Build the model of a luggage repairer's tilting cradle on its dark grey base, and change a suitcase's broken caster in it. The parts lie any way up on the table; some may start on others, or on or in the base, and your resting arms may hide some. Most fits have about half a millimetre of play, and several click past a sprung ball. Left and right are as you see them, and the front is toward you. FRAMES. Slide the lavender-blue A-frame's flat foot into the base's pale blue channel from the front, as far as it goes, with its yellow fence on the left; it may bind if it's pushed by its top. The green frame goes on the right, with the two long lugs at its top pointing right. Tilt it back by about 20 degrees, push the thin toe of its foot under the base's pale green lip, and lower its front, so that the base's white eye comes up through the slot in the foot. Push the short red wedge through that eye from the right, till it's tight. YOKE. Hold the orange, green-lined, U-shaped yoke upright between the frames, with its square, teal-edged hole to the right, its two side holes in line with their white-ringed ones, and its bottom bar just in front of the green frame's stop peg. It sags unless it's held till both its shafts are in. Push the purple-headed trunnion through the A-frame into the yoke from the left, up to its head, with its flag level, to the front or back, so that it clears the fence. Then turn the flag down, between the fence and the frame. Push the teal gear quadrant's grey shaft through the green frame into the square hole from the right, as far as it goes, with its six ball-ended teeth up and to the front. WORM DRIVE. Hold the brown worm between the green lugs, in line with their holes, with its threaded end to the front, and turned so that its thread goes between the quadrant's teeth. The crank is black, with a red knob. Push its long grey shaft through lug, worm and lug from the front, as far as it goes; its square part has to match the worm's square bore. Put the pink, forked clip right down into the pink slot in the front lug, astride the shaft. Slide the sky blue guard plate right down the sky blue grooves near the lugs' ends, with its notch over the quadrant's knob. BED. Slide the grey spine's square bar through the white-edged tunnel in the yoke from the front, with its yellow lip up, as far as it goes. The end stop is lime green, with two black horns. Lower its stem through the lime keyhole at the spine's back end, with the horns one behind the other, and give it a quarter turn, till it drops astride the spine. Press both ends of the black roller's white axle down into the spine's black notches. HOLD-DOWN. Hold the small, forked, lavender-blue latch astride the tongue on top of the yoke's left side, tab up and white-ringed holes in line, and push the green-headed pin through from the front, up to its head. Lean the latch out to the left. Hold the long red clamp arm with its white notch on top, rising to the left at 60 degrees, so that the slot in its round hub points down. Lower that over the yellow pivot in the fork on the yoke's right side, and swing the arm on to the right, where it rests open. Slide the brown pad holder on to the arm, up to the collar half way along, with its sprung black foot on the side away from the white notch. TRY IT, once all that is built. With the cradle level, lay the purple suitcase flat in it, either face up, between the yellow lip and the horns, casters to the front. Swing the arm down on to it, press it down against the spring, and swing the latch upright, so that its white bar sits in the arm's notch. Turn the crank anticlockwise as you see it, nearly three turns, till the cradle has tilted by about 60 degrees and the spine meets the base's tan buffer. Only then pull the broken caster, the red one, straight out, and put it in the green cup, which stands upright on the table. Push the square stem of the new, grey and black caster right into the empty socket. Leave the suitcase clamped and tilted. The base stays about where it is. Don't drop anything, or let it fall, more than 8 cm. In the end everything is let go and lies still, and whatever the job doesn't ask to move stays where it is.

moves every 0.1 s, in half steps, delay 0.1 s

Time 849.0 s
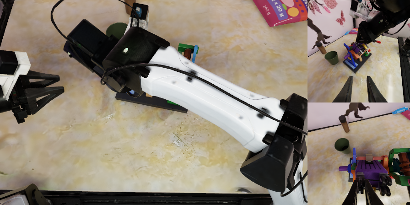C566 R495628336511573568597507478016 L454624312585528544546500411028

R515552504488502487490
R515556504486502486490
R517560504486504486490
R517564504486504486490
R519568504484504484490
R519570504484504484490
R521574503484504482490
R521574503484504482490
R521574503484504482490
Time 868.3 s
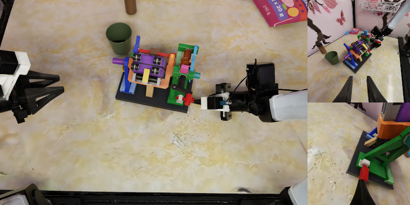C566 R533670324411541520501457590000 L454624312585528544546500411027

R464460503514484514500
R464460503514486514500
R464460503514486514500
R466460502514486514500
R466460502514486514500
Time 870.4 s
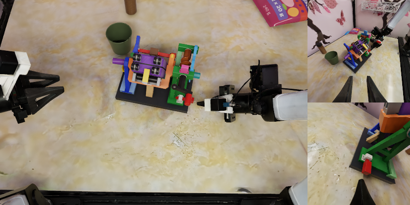C566 R536672323412543520500458591000 L454624312585528544546500411027

R512482502501500506500
R506480501501500506500
R504482499501498506500
R502480502501498506500
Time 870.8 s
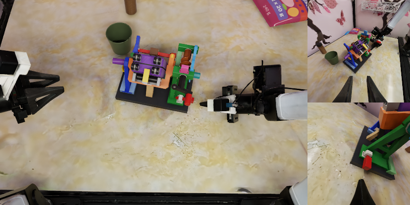C566 R538673323412544521501459591000 L454624312585528544546500411027

R502480502501500506500
R502480504501500506500
R502480504501500506500
R502484504
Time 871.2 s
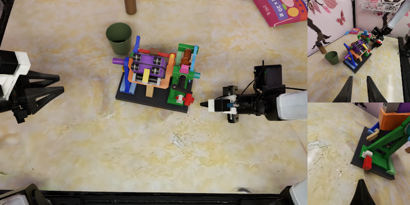C566 R538672322412543520501459591000 L454624312585528544546500411027

R501490504
R499494504
R499496504
hold
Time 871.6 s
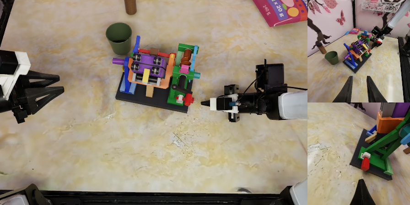C566 R538671322411541520502459591000 L454624312585528544546500411027

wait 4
R508490497492504501514
R515480494482508504506
R532454496475514507505
R544438496467520512500
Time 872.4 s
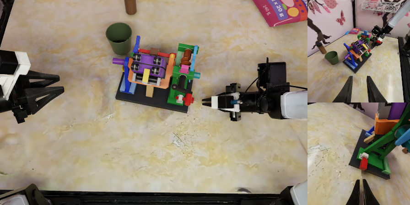C566 R540668323411541521504461592006 L454624312585528544546500411027

R553418491464524515507
R556408481458526519506
R554402469456528522509
R549400461455528524506
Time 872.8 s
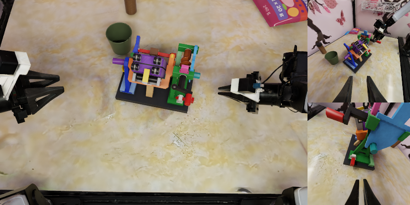C566 R549653325412538529519470594012 L454624312585528544546500411027

R544400452457528526508
R542400448457528526505
R533408445461526525507
R527416444465524525505
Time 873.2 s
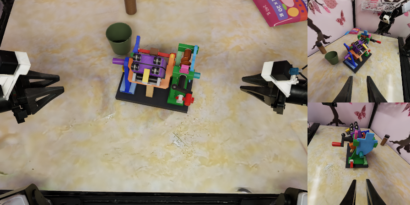C566 R559635320414534539536484592022 L454624312585528544546500411027

R517434447471520522505
R512446454475516521500
R508460467480512517500
R507470477485510512500
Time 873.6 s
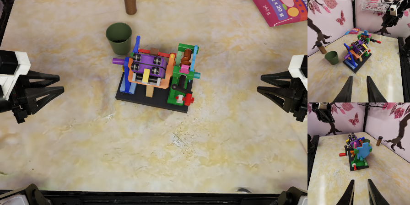C566 R563623314417530546547495588027 L454624312585528544546500411027

R504484487489506509500
R501492492493504507500
R500498498493502505500
R500500500495500505500
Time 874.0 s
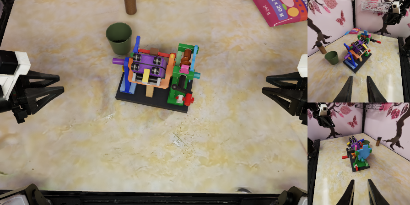C566 R563620312417529548550499587027 L454624312585528544546500411027

R500502500494500503500
hold
hold
R502502504
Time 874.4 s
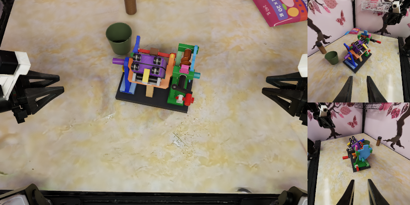C566 R563620311417530548550500587027 L454624312585528544546500411027

hold
hold
hold
hold
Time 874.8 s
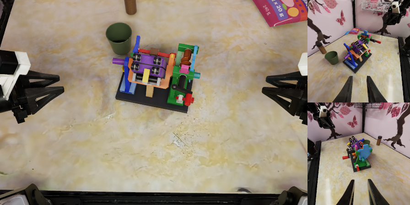C566 R563620312417530547550502587027 L454624312585528544546500411027

hold
hold
hold
hold
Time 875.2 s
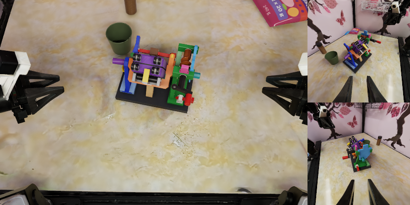C566 R564620312417530547550502587027 L454624312585528544546500411027

hold
hold
hold
hold
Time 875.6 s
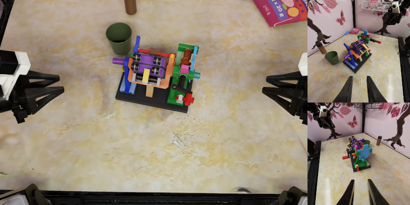C566 R564620312417530547550502587027 L454624312585528544546500411027

hold
hold
hold
hold
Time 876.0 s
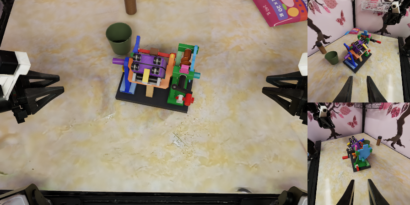C566 R564620312417530547550502587027 L454624312585528544546500411027

done
